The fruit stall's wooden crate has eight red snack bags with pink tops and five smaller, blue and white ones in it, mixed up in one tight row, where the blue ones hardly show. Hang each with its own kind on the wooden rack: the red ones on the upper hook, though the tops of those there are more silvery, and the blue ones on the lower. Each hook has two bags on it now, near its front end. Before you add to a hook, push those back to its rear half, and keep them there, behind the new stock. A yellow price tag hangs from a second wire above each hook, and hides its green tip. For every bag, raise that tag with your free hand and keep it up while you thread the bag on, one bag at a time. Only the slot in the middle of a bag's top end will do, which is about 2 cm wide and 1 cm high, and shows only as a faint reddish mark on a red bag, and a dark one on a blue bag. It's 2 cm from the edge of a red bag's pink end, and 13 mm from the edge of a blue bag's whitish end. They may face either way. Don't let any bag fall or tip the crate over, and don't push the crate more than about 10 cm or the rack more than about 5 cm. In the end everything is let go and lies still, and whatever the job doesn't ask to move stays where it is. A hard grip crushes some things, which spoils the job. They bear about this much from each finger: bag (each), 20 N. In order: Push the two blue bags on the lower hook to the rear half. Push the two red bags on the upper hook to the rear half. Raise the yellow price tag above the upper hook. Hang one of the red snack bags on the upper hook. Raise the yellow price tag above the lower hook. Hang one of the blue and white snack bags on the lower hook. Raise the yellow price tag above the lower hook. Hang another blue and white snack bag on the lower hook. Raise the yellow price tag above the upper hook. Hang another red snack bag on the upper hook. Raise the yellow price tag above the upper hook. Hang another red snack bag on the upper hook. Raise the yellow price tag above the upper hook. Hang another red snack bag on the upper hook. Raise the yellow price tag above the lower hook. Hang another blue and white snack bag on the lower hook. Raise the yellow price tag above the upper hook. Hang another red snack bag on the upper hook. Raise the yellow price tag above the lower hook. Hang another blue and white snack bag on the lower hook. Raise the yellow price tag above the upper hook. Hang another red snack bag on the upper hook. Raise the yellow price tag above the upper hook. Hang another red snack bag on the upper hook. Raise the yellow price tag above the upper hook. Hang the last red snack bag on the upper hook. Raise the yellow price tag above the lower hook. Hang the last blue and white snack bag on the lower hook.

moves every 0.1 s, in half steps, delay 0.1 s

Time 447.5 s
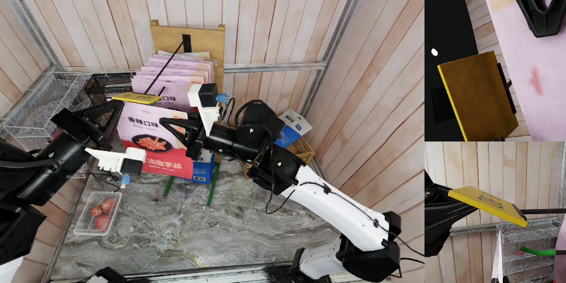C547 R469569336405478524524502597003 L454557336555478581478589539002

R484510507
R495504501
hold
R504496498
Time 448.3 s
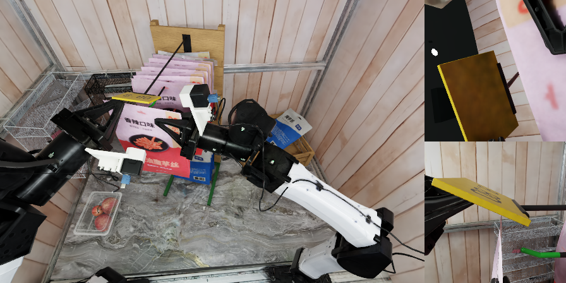C547 R467571337405480524525501597003 L454557336555478581478589539002

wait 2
R505498503
R508498510501502503500
R509496512
R509498512501502503500
R511496516501504503500
R511498516
R511496516502504501500
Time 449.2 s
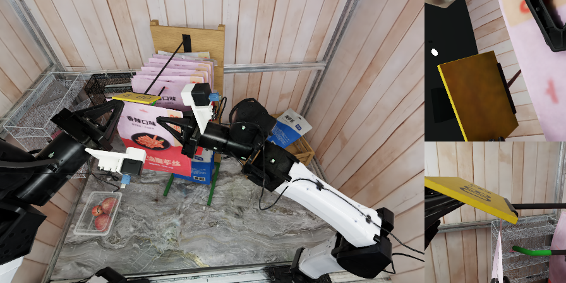C547 R468571339406480526526501596003 L454557336555478581478589539002

R511498516
R511496513501504503500
R511498513
R512498519499506502500
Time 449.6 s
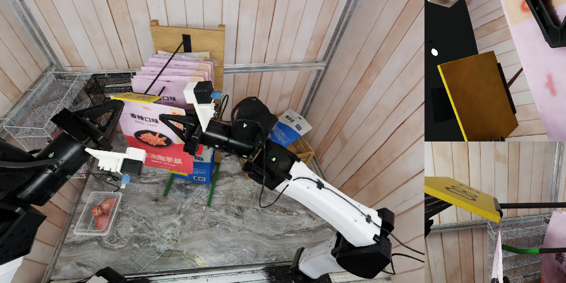C547 R469571340406480527528501596003 L454557336555478581478589539002

R514498520499506502500
R515500525499508502500
R518500532499510502500
R519502535499512502500
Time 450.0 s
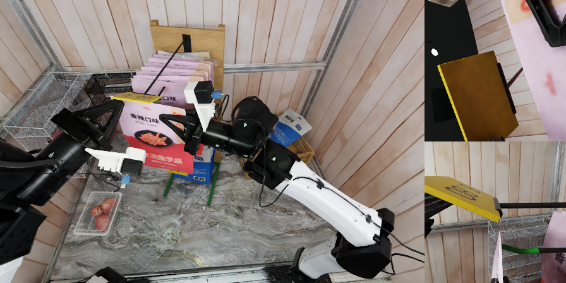C547 R469571340406480526527500596003 L454557336555478581478589539002

R517502534499512502500
R517502534499512502500
R517502534499512502500
R517500534499514502500
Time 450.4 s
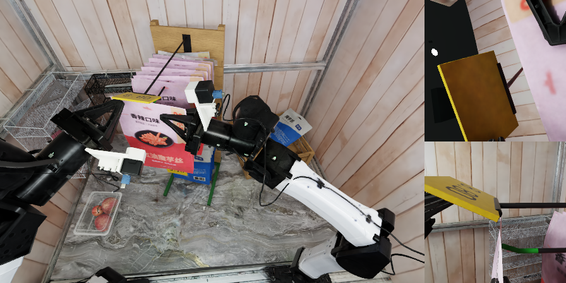C547 R470571341405480525526500597003 L454557336555478581478589539002

R515502533497514501500
R515502533497514501500
R515502533497514501500
R513504529497512501500
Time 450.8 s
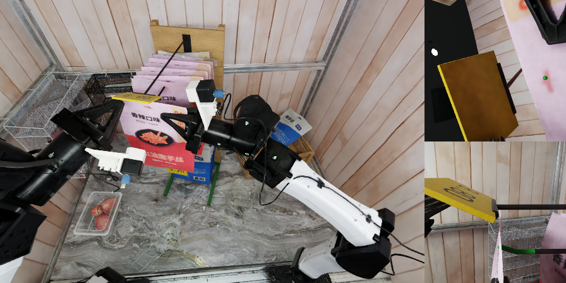C547 R471570343406479528529500596003 L454557336555478581478589539002

R498504499
R486504473500490500500
R482506471501488498500
R488506477501490498500
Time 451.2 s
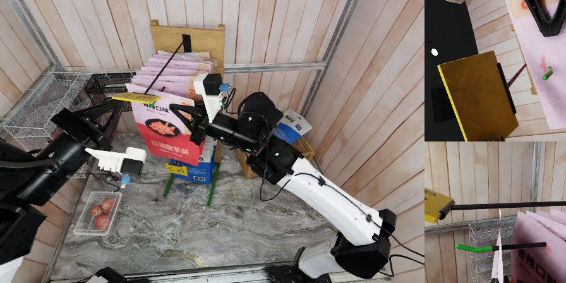C547 R473570348409479536536501593003 L454557336555478581478589539002

R494504487501492498500
R498502492
R500498493
R500498496
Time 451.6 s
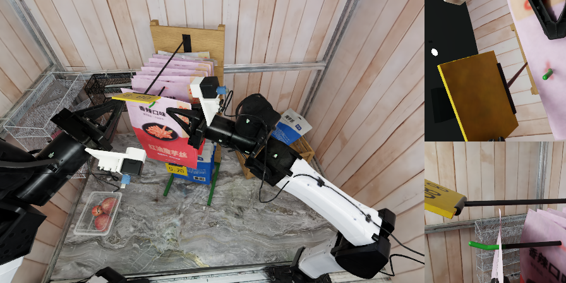C547 R472571346408480533534501594003 L454557336555478581478589539002

hold
hold
hold
hold
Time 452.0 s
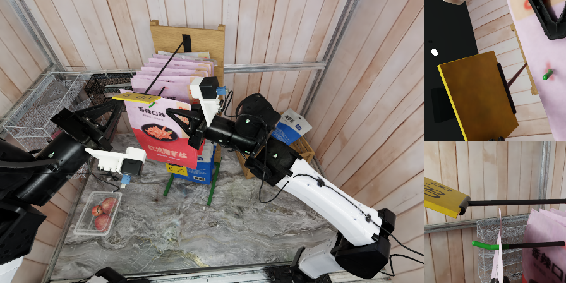C547 R472571346407480532533501595003 L454557336555478581478589539002

R505498519499496502500 L500506500504500493500
R509498536499490502500 L501512503505500487500
R510498550501486503500 L503520507507498481500
R505496561501486505500 L501514505507496476500
R500498563503486511500 L496502502512496472500
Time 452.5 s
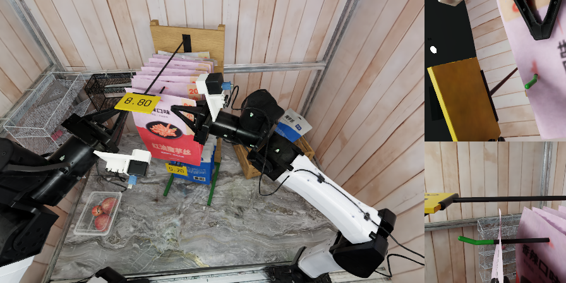C547 R475572350406480529529501596003 L455561338554476581482590539002

R498500562504488516500 L493498503513494470500
R498500546502492515517 L493500508516494470500
R496500530503496511517 L496504507516494470500
R492508516500498504510 L496506511515494472500
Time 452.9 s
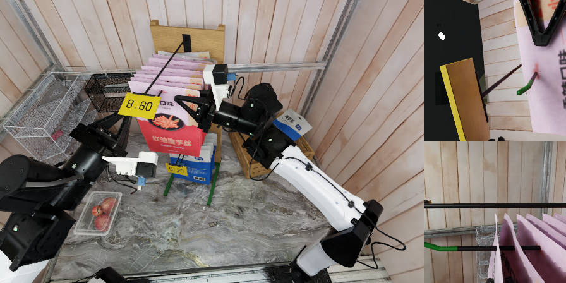C547 R476569357407472523525499597014 L455564338549466580492590543002

R482534522491498495500 L497504512517494471500
R508548521485498491500 L495502513518494474500
R535554516482500487500 L496504511517496475500
R558552509482500487500 L497502510515496479500
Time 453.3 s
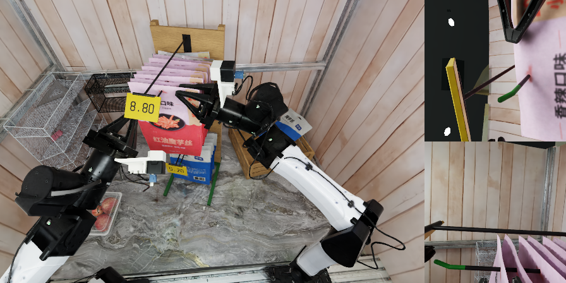C547 R479566356408466521524495597019 L456568341543456579500587549002

R574532493486500492500 L498506511514496480500
R576526485488498493500 L502512513513496482500
R569530490486496492500 L502518513509496485500
R561552511480502490532 L501522510507498488500
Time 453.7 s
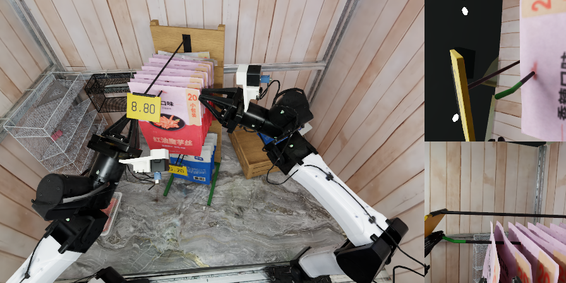C547 R493567354409467523526496596019 L455569342537446576507583555002

R555574528474506489532 L500528507506498490500
R552586538471510490517 L504536509502498492500
R549588546468512490500 L498542503500500496500
R551586547470514491500 L496548500497504498500
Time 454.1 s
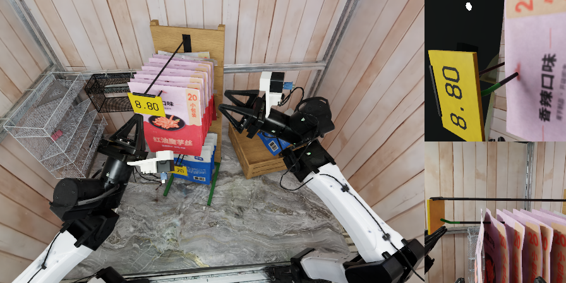C547 R506574356410470531532500595050 L456574345535443575509581557002

R553586548469516493500 L494558499495506501500
R535570539474512494500 L495540497496506502500
R536570540474512496500 L491552495491510507500
R543574542473514495500 L491568495487514511500
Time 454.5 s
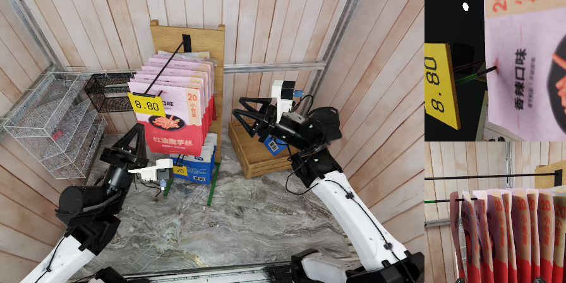C547 R514580360412473540540506592050 L454581344536445575510582556002

R556588550471518494500 L488592493480518514500
R541572541473514495500 L501578498481518512500
R539572540474514496500 L507588504479518515500
R544576540472514497500 L507596509477518519500
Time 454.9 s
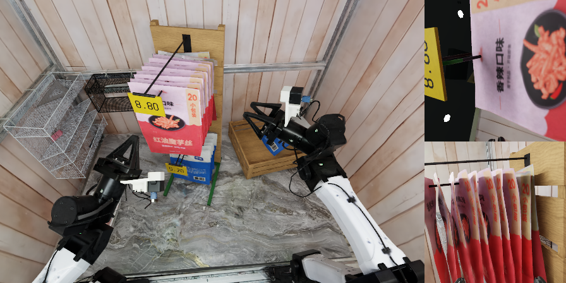C547 R522587365416476549548510587050 L450588341542448575510584553002

R556588547470518496500 L497614512474516524500
R545574541472514497500 L503594511477514519500
R542576539473514498500 L507592509479514520500
R545578538472514497500 L507596509479514523500
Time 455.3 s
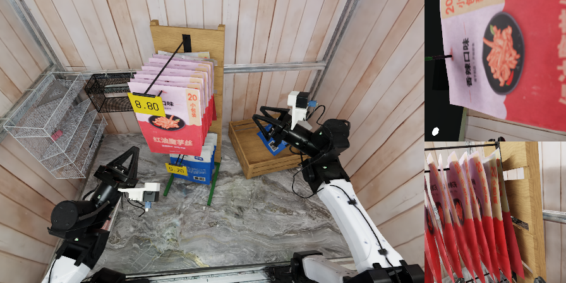C547 R530594369421480558556515582050 L448600342549458576504588546002

R558590544469518498500 L497612512477510526500
R545576538473514498500 L498592511480508521500
R545582538471514499500 L504590509482512522500
R549586539471514499500 L504590509484514523500
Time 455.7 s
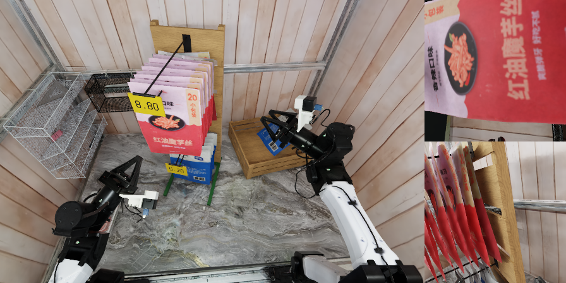C547 R538600374426484566563519575050 L446612344555468577497592540002

R563598547466518498500 L499604513484514527500
R548588540471514499500 L503584511485512521500
R544590543469514498500 L509574512490518520500
R549598546469516498500 L512566514494524517500
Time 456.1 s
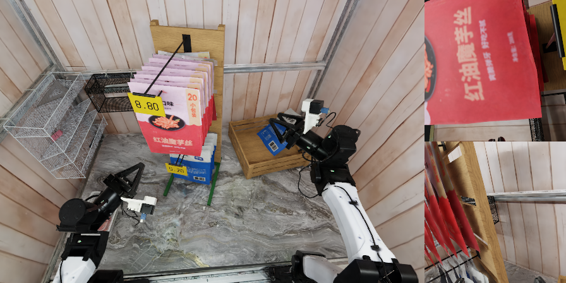C547 R546606377432488572569523569050 L445623346561479577490594533002

R564610552466520498500 L510576522494526517500
R550600544468516499500 L511562513496522514500
R550600544468516499500 L515552507501526514500
R556598543468518499500 L515546507503528514500
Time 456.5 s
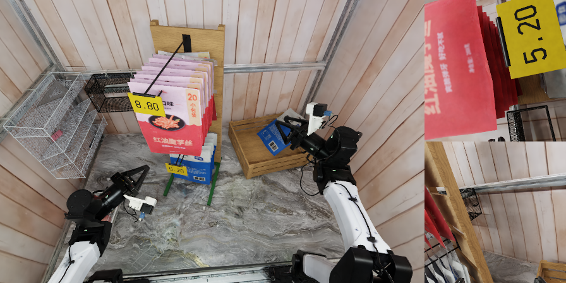C547 R553613382438493578574526561050 L445634351569488571487595528002

R569608548466522498500 L512552514502532515500
R557600541467520501500 L513542510502524513500
R554602539467520501500 L513538510503526514500
R558604539468520499500 L514526508511528513500
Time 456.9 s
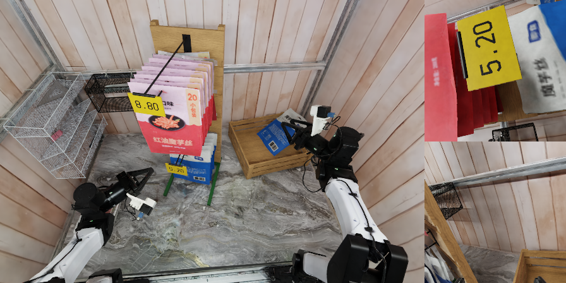C547 R561620386445499583579529553050 L446642354578493563487595527002

R571612545468524499500 L510540518508532514500
R559602538468520502500 L508536514504524512500
R556602536468520502500 L507516500507516509500
R558600535469520500500 L507498492508510507500
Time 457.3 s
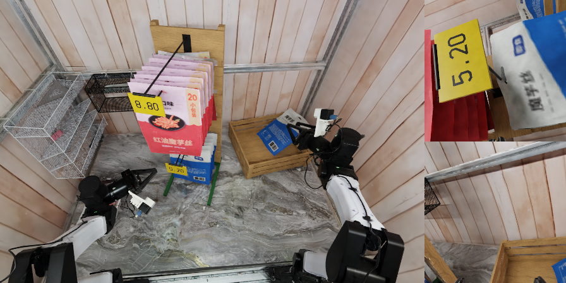C547 R570628391453505588584532543050 L447648357585496553486595529002

R571610540468524499500 L505498496504506505500
R558596532469520500500
R559592530472520500500
R560586532472520500500 L500506500
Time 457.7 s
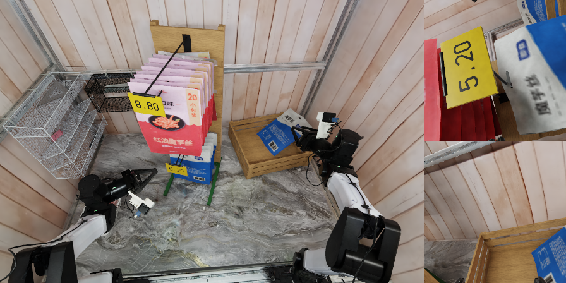C547 R578637396461512591588535533050 L448647356587496550485593533002

R573594537472522500500 L500506500
R559580530475518499500
R558578528475518499500
R560576532475520499500
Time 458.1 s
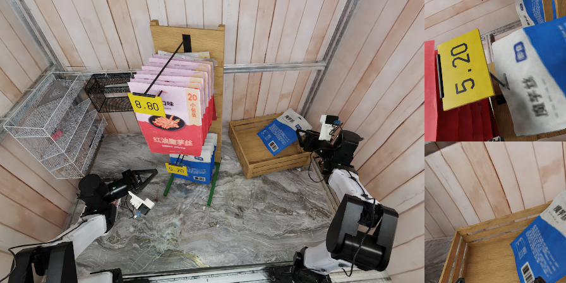C547 R587646400470519593591537522050 L448648356587497549485593532002

R573586537473522498500
R558582528475518499500
R557586525474518501500
R558586528475518499500
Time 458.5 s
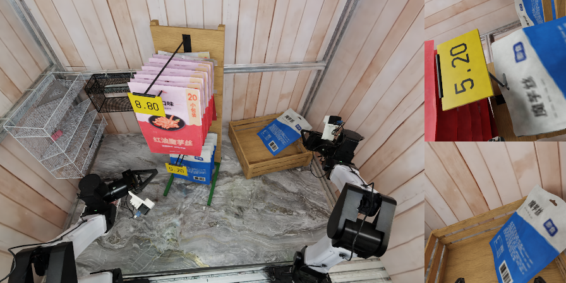C547 R595652405479524595592536512050 L448648356587497549485594532002

R568592534475520499500
R571602538477518500500
R568604538478514501500
R560592536481510500500
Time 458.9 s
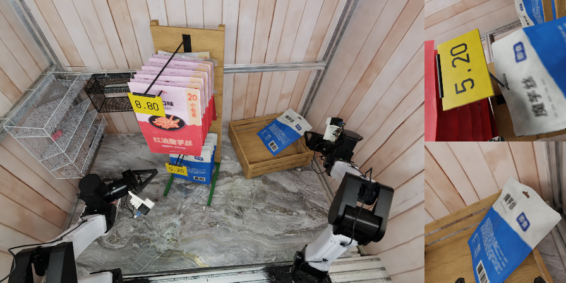C547 R604661410486531594593537502050 L448648356587497549485593532002

R551580535487506499500
R542568532489504498500
R536564529491502499500
R530564525491502499500
